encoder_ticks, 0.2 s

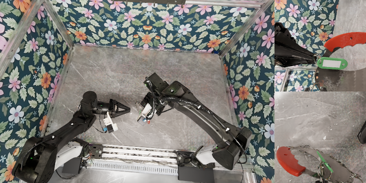R joints 46 94 88 -67 -19 -100, 207 -12 204, -7 41 -91, 52 79 32, 1. L joints -17 69 19 36 69 98, 199 77 197, 3 -99 -11, -9 10 -99, 13. Camera -2 16 884, 41 2 -91, 7 -100 0
2574,3119,3052,1281,1832,910,1,1857,2830,2269,2456,2831,3162,13

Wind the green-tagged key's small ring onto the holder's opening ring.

2599,3107,3040,1342,1881,927,0,1858,2792,2236,2498,2808,3166,12
